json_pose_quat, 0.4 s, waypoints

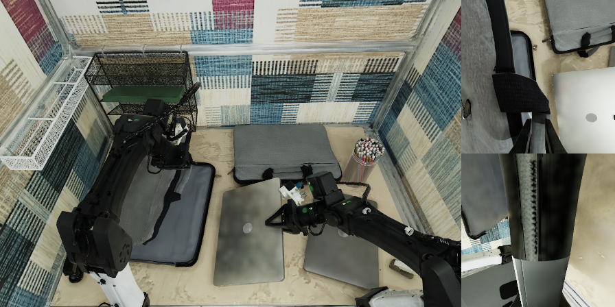R 228 -61 138, 4 86 -52, -4 -52 -86, 15. L 373 183 234, 26 -34 -91, -25 -93 27, 15. Camera -124 40 876, 64 1 -77, -1 -100 -3
{"right": {"position": [0.228, -0.061, 0.138], "rotation": [0.491, -0.870, 0.028, -0.007], "gripper": 0.015}, "left": {"position": [0.373, 0.183, 0.234], "rotation": [0.157, 0.971, -0.102, 0.149], "gripper": 0.015}}

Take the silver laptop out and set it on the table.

{"right": {"position": [0.228, -0.067, 0.100], "rotation": [0.488, -0.872, 0.026, -0.007], "gripper": 0.000}, "left": {"position": [0.367, 0.142, 0.166], "rotation": [0.093, 0.981, -0.123, 0.122], "gripper": 0.000}}
